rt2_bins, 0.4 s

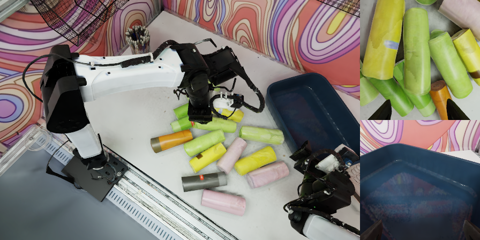R 400 -293 92, 95 -3 -32, -5 -100 -7, 92. L 302 77 135, 11 -20 -97, -89 -45 -1, 60. Camera 42 -5 699, 32 22 -92, 55 -84 -1

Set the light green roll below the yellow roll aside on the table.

0 128 128 128 128 128 128 0 140 114 91 140 117 126 90
